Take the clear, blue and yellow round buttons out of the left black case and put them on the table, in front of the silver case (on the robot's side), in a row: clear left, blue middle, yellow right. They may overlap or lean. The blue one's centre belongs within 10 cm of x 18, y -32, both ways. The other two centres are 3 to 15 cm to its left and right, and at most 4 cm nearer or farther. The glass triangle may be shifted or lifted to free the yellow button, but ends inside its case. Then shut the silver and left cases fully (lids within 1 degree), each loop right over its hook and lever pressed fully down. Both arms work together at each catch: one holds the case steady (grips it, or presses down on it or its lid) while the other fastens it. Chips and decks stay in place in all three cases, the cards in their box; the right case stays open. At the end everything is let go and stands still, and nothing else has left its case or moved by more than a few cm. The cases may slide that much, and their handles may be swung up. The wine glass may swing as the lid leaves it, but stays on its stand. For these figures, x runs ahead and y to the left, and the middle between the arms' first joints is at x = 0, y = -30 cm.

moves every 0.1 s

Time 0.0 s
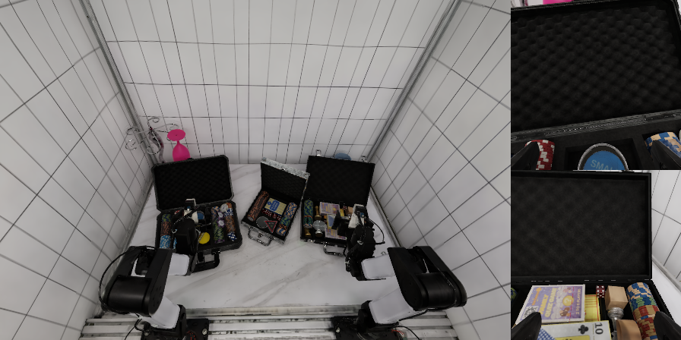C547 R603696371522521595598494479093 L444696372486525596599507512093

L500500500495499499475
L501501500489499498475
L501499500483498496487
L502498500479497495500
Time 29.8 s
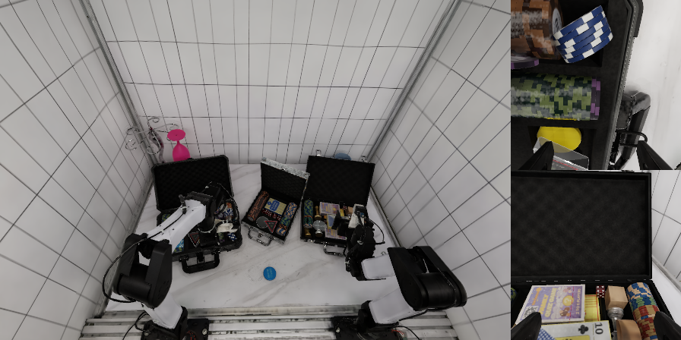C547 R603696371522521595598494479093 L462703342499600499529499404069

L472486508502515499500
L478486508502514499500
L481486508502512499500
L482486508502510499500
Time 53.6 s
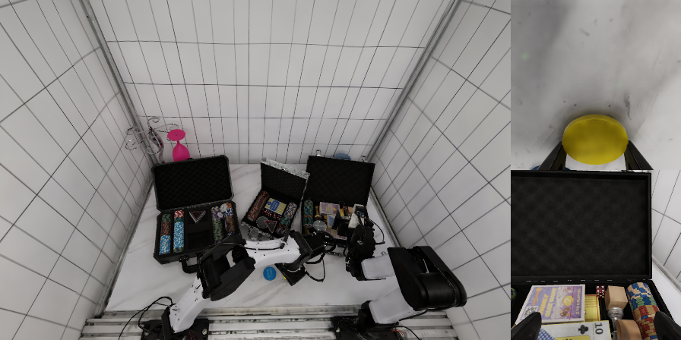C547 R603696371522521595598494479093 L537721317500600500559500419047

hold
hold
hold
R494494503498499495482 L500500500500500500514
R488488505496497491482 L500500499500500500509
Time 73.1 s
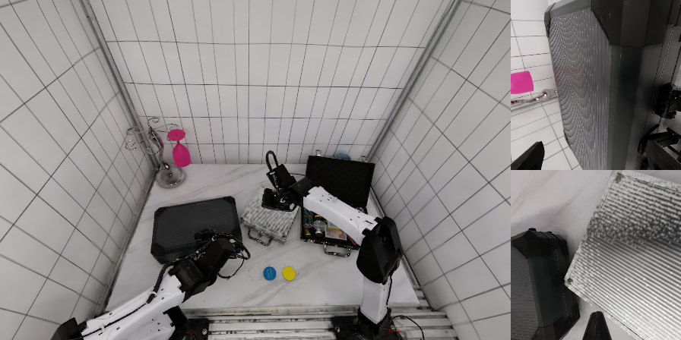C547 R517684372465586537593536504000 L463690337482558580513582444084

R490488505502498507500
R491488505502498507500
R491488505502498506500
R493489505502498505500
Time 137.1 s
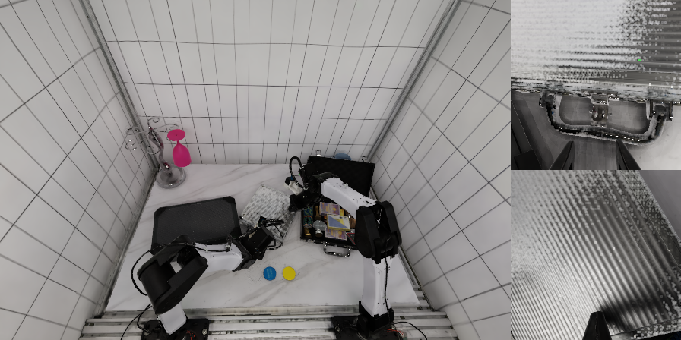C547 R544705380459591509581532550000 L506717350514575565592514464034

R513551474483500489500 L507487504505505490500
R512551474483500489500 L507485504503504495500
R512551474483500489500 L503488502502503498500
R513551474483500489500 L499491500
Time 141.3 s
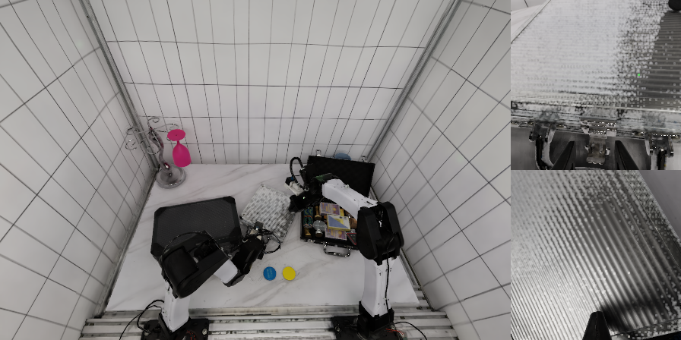C547 R544705380458590510580532551000 L510718357529546584593507464032

R521548468480501487500 L500501499499500500495
R521548469480501487500 L500501499499500500495
R521548469480501487500 L500501499500500500495
R521548469480501487500 L500501499500500500495
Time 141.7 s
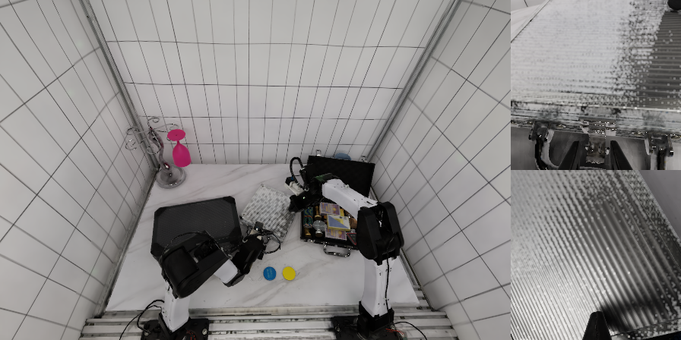C547 R544705380458590510580532551000 L510718356529547584593507464024

R521548469480501487500 L500501499500500500495
R521548468480501487500 L500501500500500500495
R521548469480501487500 L499501500500500500495
R521548469480501487500 L499501500500499500495
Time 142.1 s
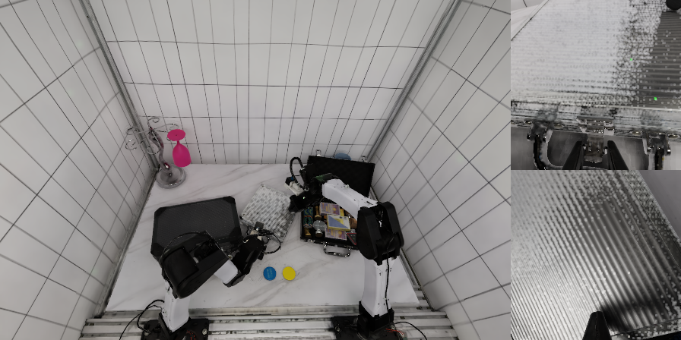C547 R544705380458590510580532551000 L510718356529547584593507464020

R521548469480501487500 L499501500500500500495
R521548469480501487500 L499501500500499500508
R521548468480501487500
R521548469480501487500
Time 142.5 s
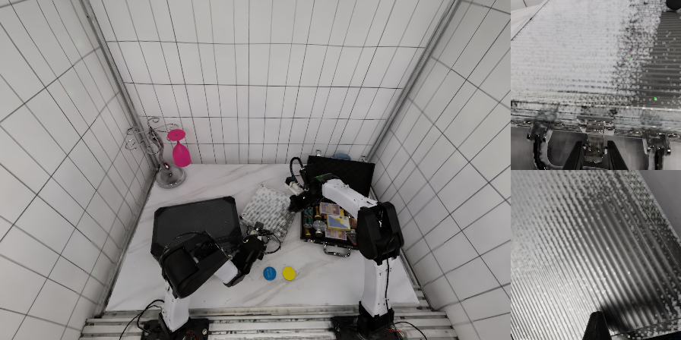C547 R544705380458590510580532551000 L510718356529547584593507464020

R521548469480501487500
R521548468480501487500
R521548469480501487500
R521548469480501487500
R521548469480501487500
R521548468480501487500
R521548469480501487500 L499500500495500503500
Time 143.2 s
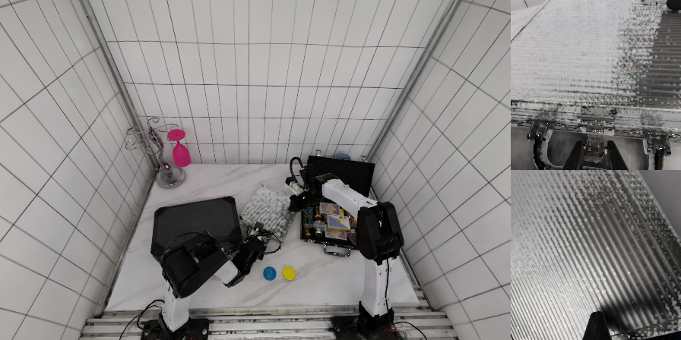C547 R544705380458590510580532551000 L510718356529546584593507464020

R521548469480501487500 L499500500490500505500
R521548469480501487500 L499500499484500509500
R521548469480501487500 L500500497479502511500
R521548469480501487500 L500501497476502512500
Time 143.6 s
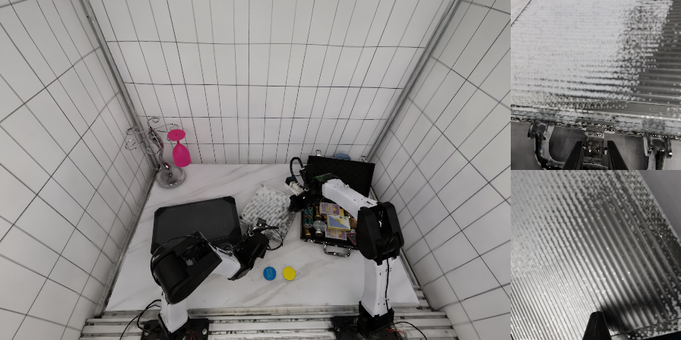C547 R544705380458590511580532551000 L510718356522559578593510466020

R521548469480501487500 L499501496475503512500
R521548468480501487500 L499501496474503512500
R520548468480500487500 L499502494474503511500
R520548467480500487500 L499503494474502511500
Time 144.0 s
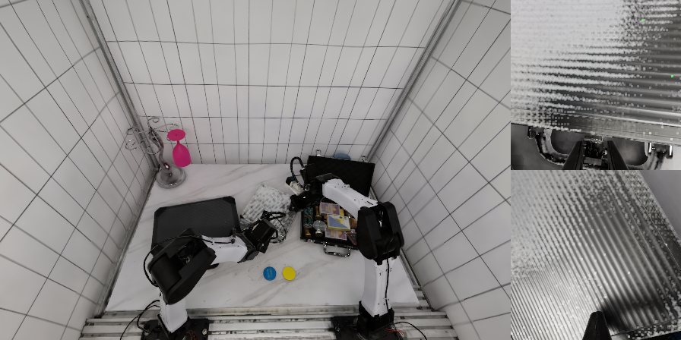C547 R544705380458590511580531551000 L510717356513578561592514463020

R520548467480500487500 L499505494474502511500
R520548467480500487500 L500506497479502508500
R520548467480500487500 L501505498483502505500
R520548467480500487500 L502505499488501502500
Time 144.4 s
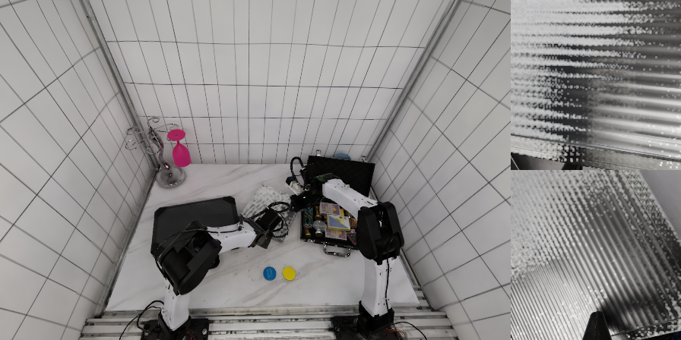C547 R544705380458590511580531551000 L510718356505589546590516460020

R520548467480500487500 L502505499491501500500
R520548467480500487500 L502504499494501499500
R520548467480500487500 L502504499496501498500
R520548467480500487500 L502504499496501498500
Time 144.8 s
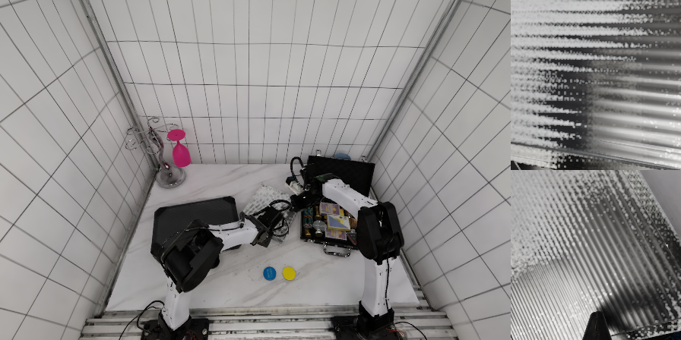C547 R544705380458590511580531551000 L510718356503590543590516459020

R520548467480501487500 L502504499496501498500
R520548467480501487500 L502504499496501498500
R520548467480500487500 L502503500497501498500
R520548467480501487500 L502503500
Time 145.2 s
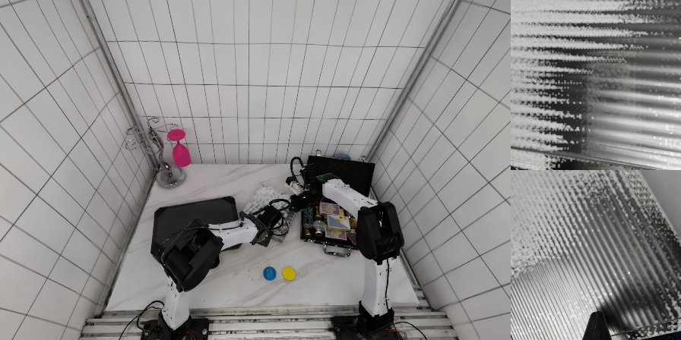C547 R544705380458590511580531551000 L510719357504591541590514459020

R520548467480501487500 L502503499
R520548467480501487500 L502502499
R520548467480501487500 L501502499
R520548467480500487500 L501502499
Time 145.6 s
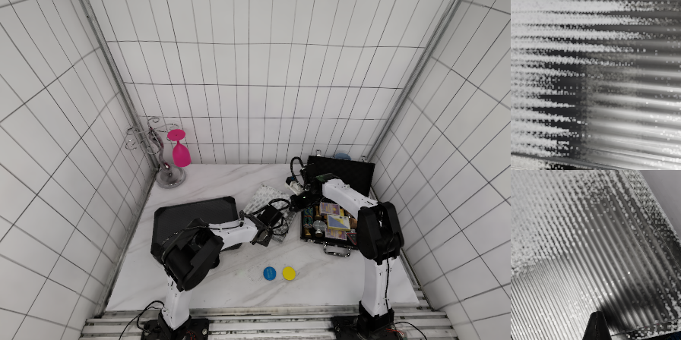C547 R544705380458590511580531551000 L510719357505591541590513459020

R520548467480500487500 L501501498
R520548467480501487500 L500501498
R520548467480501487500 L500500497
R520548467480500487500 L500500497
R520548467480500487500 L500500498
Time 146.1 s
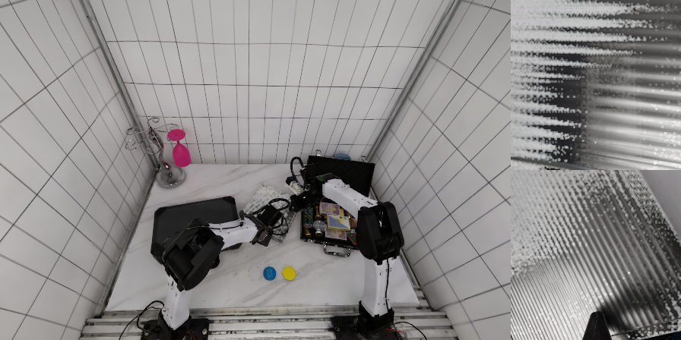C547 R544705380458590511580531551000 L510719357505591541590513459020

R520548467480501487500 L500500497499501500526
R520548467480501487500 L500500497499501500526
R520548467480501487500 L498499499500500501514
R520548467480501487500 L497498501
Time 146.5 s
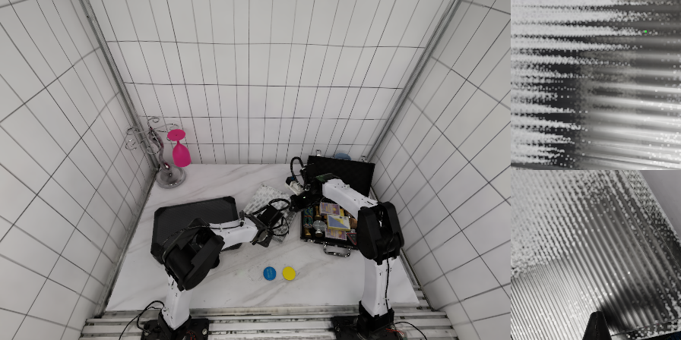C547 R544705380458590511580531551000 L511720356507592539590511457045

R520548467480500487500 L496498501
R520548467480500487500 L496498501
R520548467480501487500 L496498501
R520548467480501487500 L497498502
R520548467480500487500 L496492498
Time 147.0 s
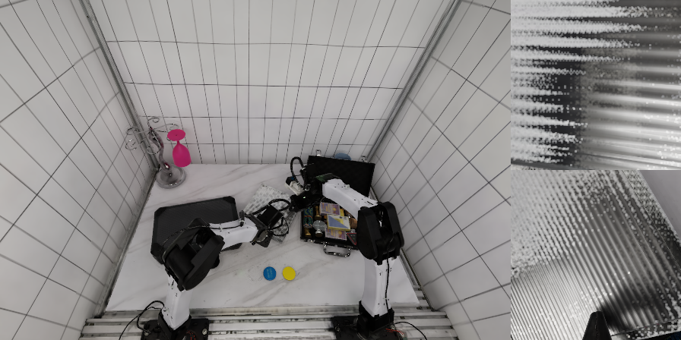C547 R544705380458590511580531551000 L511720356506592539590512458045

R520548467480500487500 L495487494
R520548467480501487500 L495486494506500497500
R520548467480501487500 L497484495511500494500
R520548467480501487500 L498485496516500491500
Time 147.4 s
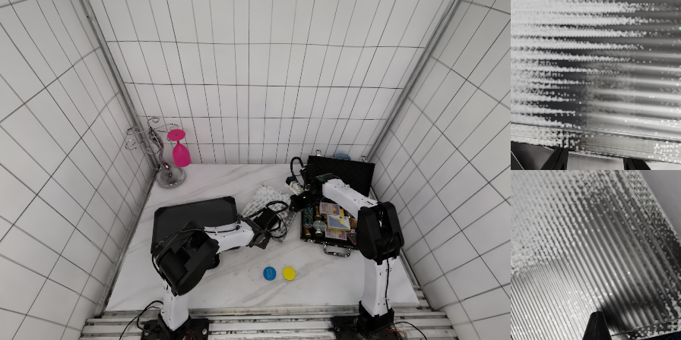C547 R544705380458590511580531551000 L508718354507590544590513459045

R520548467480501487500 L501487498519500489500
R520548467480500487500 L503487501521500487500
R520548467480501487500 L509482507524500484500
R520548467480501487500 L512478512520499486500
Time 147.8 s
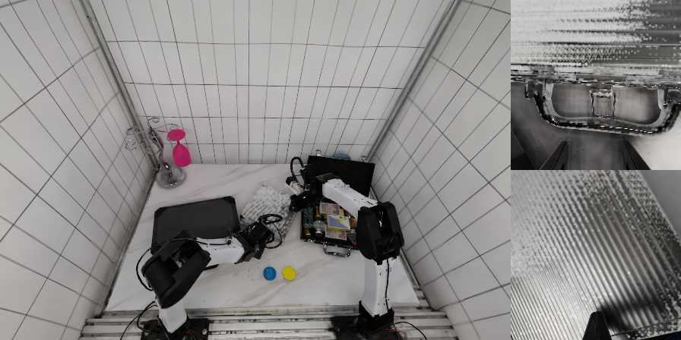C547 R544705380458590511580531551000 L505721349512583555591513460045

R520548467480500487500 L514476515515499489500
R520548467480500487500 L514477515511499491500
R520548467480501487500 L512480511508500493500
R520548467480501487500 L510483508507500494500
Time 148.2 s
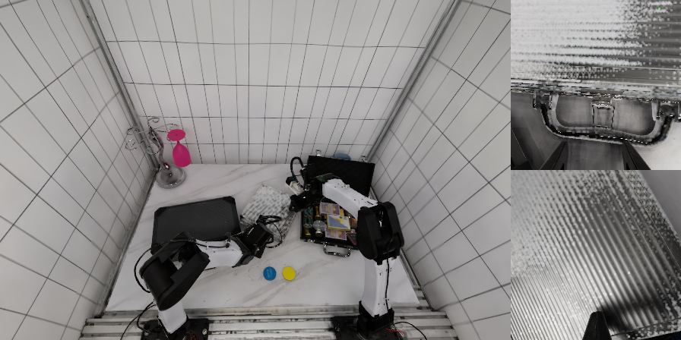C547 R544705380458590511580531551000 L506719351515578560591512461045

R520548467480501487500 L509484507506500495500
R520548467480501487500 L507487505505500496500
R520548467480501487500 L504492503503500497500
R520548467480501487500 L502496501
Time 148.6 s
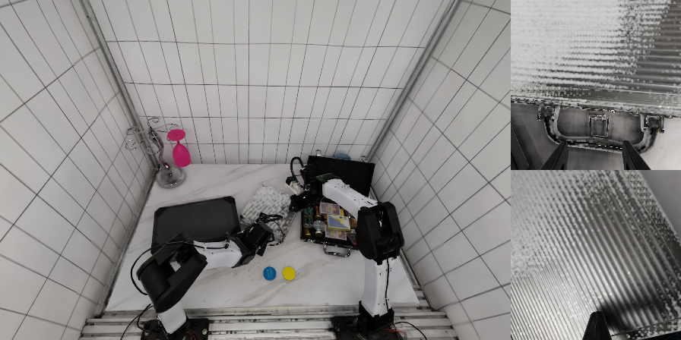C547 R544705380458590511580531551000 L508715353518574565592510462045

R520548467480500487500
R520548467480501487500
R520548467480501487500 L499502499
R520548467480501487500 L499502499
R520548467480500487500
R520548467480501487500
R520548467480501487500
R520548467480501487500
R520548467480500487500 L500499501498500505515
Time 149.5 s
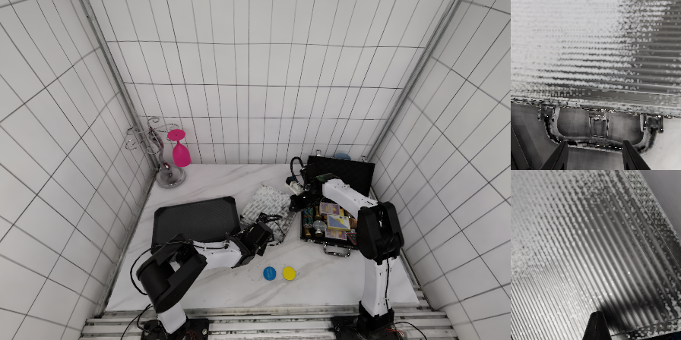C547 R544705380458590511580531551000 L508715353518574565592510462048

R520548467480501487500 L500498503498499509515
R520548467480501487500 L501496505497499516508
R520548467480501487500 L500498506496498520500
R520548467480501487500 L495505504493497525500
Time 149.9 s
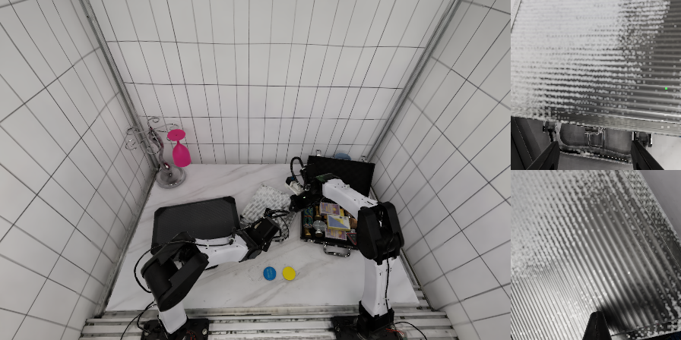C547 R544705380458590511580531551000 L512710356511575565591518463059

R520548467480501487500 L489510501492497529500
R520548467480501487500 L486511499492497528500
R520548467480501487500 L485510498492497527500
R520548467480501487500 L486513500494497521500
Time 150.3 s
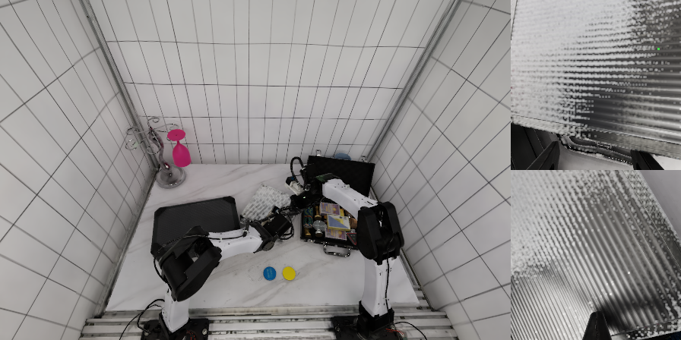C547 R544705380458590511580531551000 L512710357494579561586535463059

R520548467480501487500 L487515501495497516500
R520548467480501487500 L488515501497497512500
R520548467480500487500 L491515501497498509500
R520548467480500487500 L493514502498498506500
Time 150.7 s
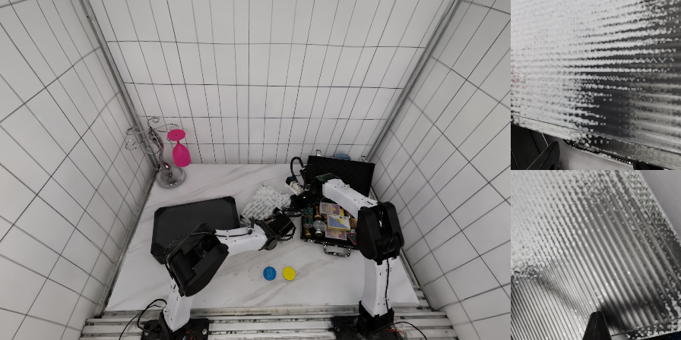C547 R544705380458590511580531551000 L510713357487580559583541463059

R520548467480501487500 L495515503498499505500
R520548467480501487500 L495516503499499504500
R520548467480500487500 L496514503499499504500
R520548467480501487500 L496512502499499504500
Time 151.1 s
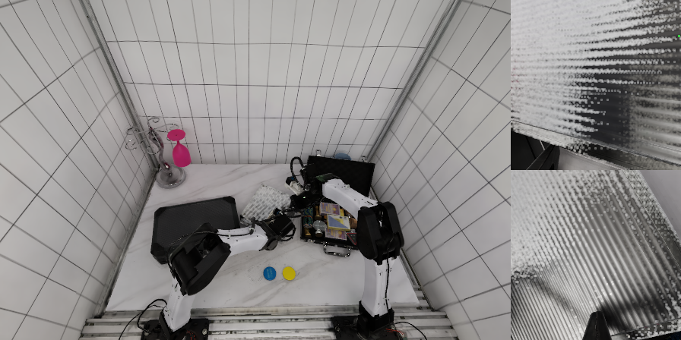C547 R544705380458590511580531551000 L511714358487580559583541463059

R520548467480501487500 L495512501498499504500
R520548467480501487500 L495512501498499504500
R520548467480501487500 L495511501498499504500
R520548467480501487500 L495511501498499504500
R520548467480501487500 L495509501499499504500
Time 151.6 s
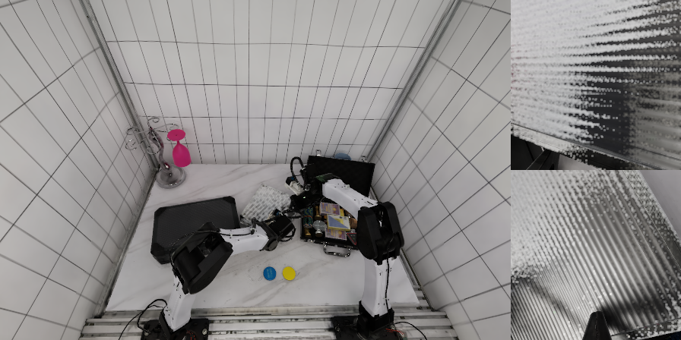C547 R544705380458590511580531551000 L510716358484579559582544463059

R520548467480501487500 L498506500
R520548467480501487500 L500503499
R520548467480501487500 L501502498
R520548467480501487500 L501502498
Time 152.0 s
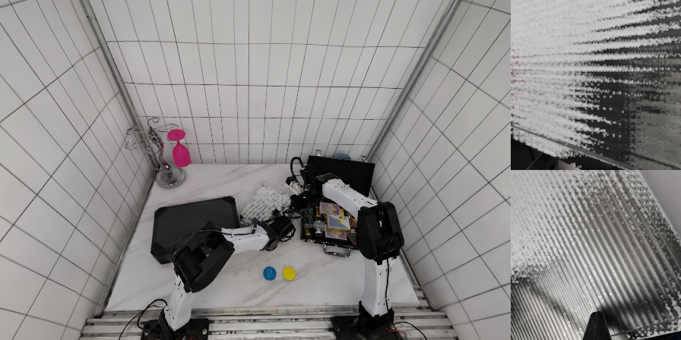C547 R544705380458590511580531551000 L509716359482579559582545464059

R520548467480501487500 L501502498
R520548467480501487500 L501502498
R520548467480501487500 L501502498
R520548467480501487500 L501502498
R520548467480501487500 L501502498
R520548467480501487500 L501502498
R520548467480501487500 L501501499
R520548467480500487500
R520548467480501487500
R520548467480501487500
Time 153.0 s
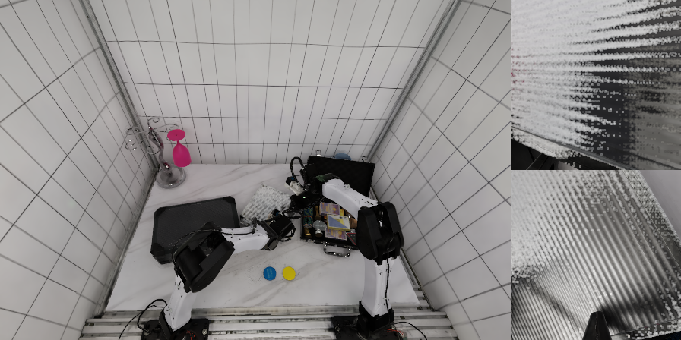C547 R544705380458590511580531551000 L509716359482579558582545464059

R520548467480501487500
R520548467480501487500 L497501501
R520548467480501487500 L494501503
R520548467480501487500 L495501502
R520548467480501487500 L493500503
R520548467480501487500 L491499504
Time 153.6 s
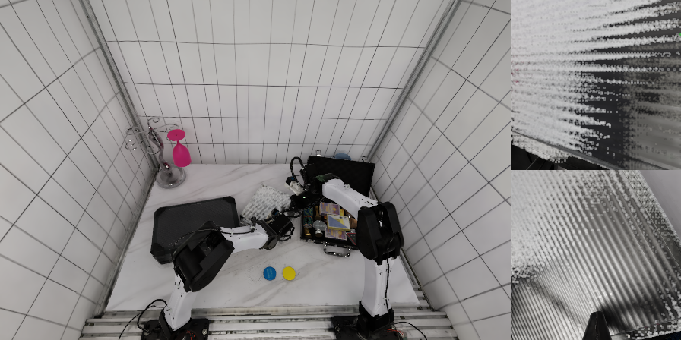C547 R544705380458590511580531551000 L508717359483581557582543463059

R520548467480501487500 L491499505
R520548467480501487500 L493497505
R520548467480501487500 L495495505
R520548467480501487500 L494495504
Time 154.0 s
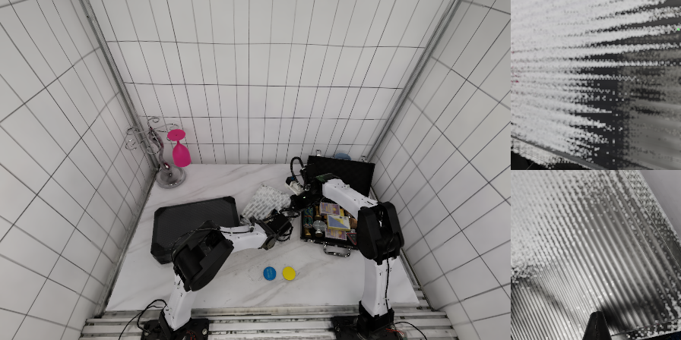C547 R544705380458590511580531551000 L508718359484581556582543461059

R520548467480501487500 L494495504503499500500
R520548467480501487500 L494495504
R520548467480501487500 L494495503
R520548467480501487500 L495495502
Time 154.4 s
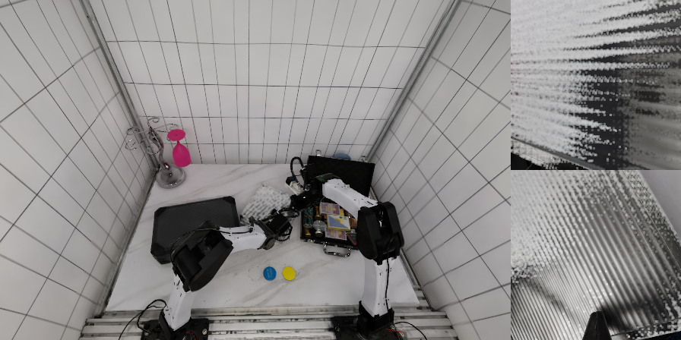C547 R544705380458590511580531551000 L508718359485581557582543462059

R520548467480501487500 L495495502
R520548467480501487500 L496495502
R520548467480501487500 L498496500
R520548467480501487500 L499496500
R520548467480501487500 L499496500
R520548467480501487500 L500496500
R520548467480501487500 L500496500
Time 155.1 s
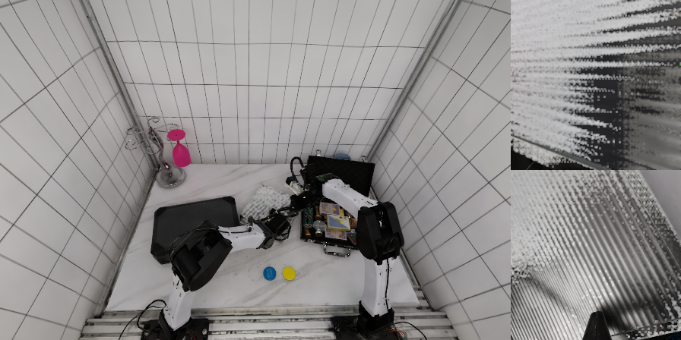C547 R544705380458590511580531551000 L507718360484581557582543462059

R520548467480501487500 L500496501
R520548467480501487500 L500496501
R520548467480501487500 L500497501
R520548467480501487500 L500497502
R520548467480501487500 L500497502
R520548467480501487500 L500497502
R520548467480501487500 L500498502
R520548467480501487500 L500498502
R520548467480501487500 L500498502
R520548467480501487500 L500498502
R520548467480501487500 L500498501
R520548467480501487500 L500497502
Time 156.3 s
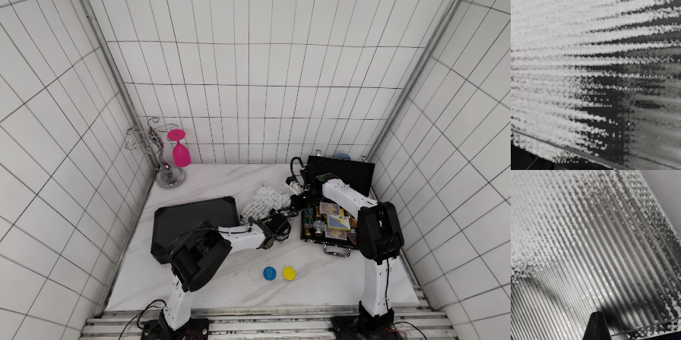C547 R544705380458590511580531551000 L506717359483581557582543462059

R520548467480501487500 L500497503
R520548467480501487500 L500496503
R520548467480501487500 L500495503
R520548467480501487500 L500493503
R520548467480501487500 L500492503
R520548467480501487500 L500491503
R520548467480501487500 L500491503
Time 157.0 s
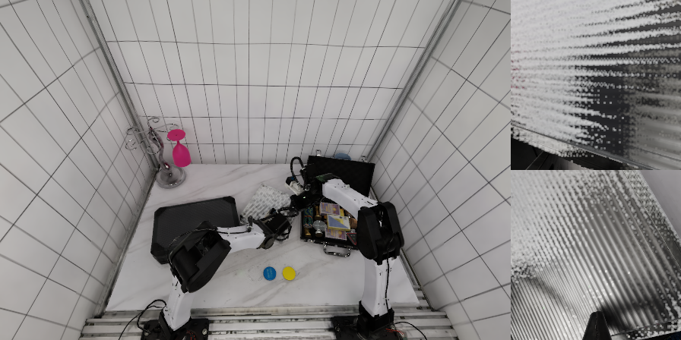C547 R544705380458590511580531551000 L506716359483580557582544462060

R520548467480501487500 L500491503
R520548467480501487500 L500491503
R520548467480501487500 L500491503
R520548467480501487500 L500490503
R520548467480501487500 L500489503
R520548467480501487500 L500487503
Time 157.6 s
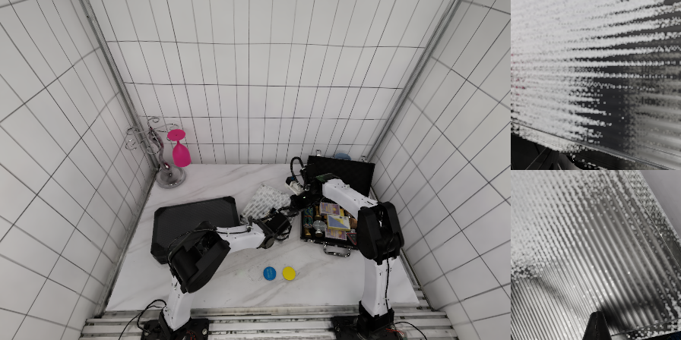C547 R544705380458590511580531551000 L506716359483580557582544462060

R520548467480501487500 L500488503
R520548467480501487500 L500488503
R520548467480501487500 L501489503
R520548467480501487500 L501489503
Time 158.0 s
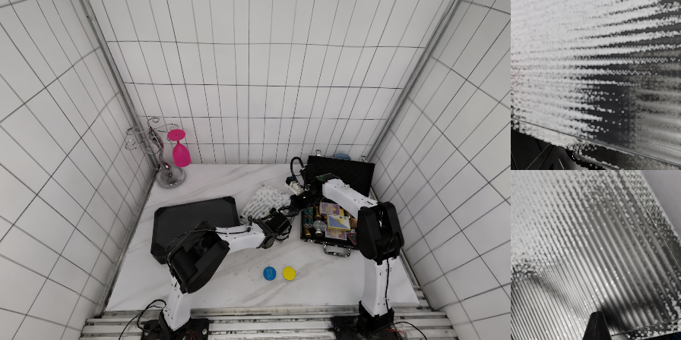C547 R544705380457590511580532551000 L506715359483581557581544462060

R520548467480501487500 L501490504
R520548467480501487500 L501491504
R520548467480501487500 L501495504
R521548467480501487500 L502499504
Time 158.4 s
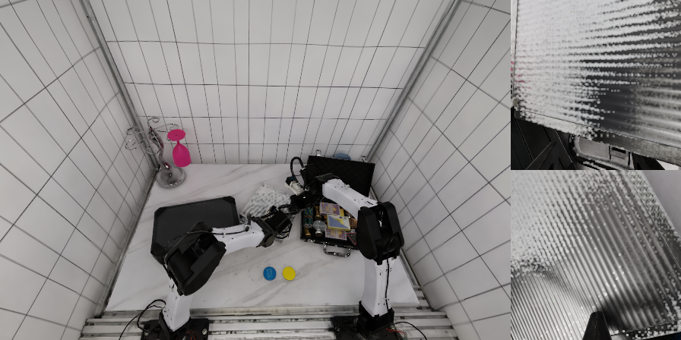C547 R544705380457590511580532551000 L506712359483580557581544462060

R521548467480501487500 L501504502
R521548467480501487500 L504509498
R521548467480501487500 L504509498
R521548467480501487500 L504508498
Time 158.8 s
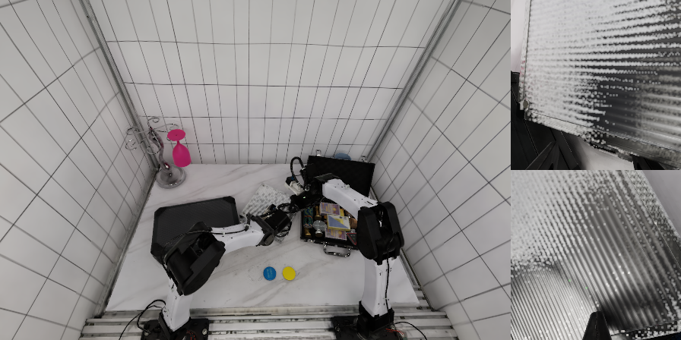C547 R544705380457590511580532551000 L505710360482579559582545464060

R521548467480501487500 L503508498
R521548467480501487500 L503508497
R521548467480501487500 L503508497
R521548467480501487500 L503508497
R521548467480501487500 L503508497
R521548467480501487500 L503507498
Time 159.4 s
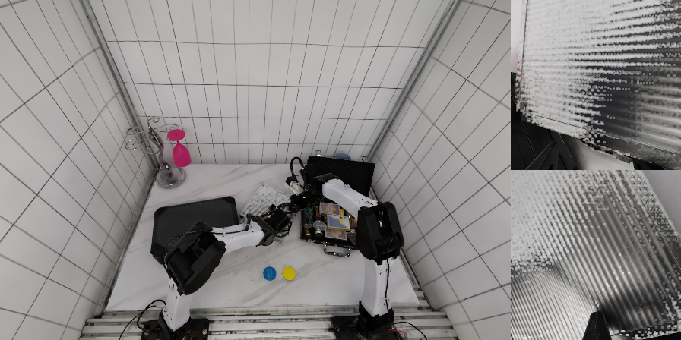C547 R544705380457590511580532551000 L506711360483579559582545464060

R521548467480501487500 L502506498
R521548467480501487500 L501504498
R521548467480501487500 L499502498
R521548467480501487500 L498501498
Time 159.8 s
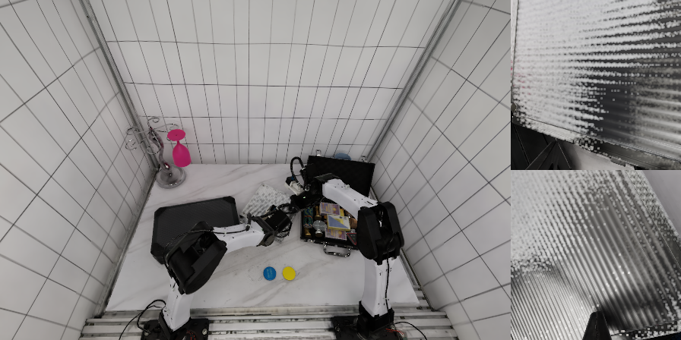C547 R544705380457590511580532551000 L507712360484580558582543463060

R521548467480501487500 L498501498
R521548467480501487500 L498501498
R521548467480501487500 L498500498
R521548467480501487500 L498500498
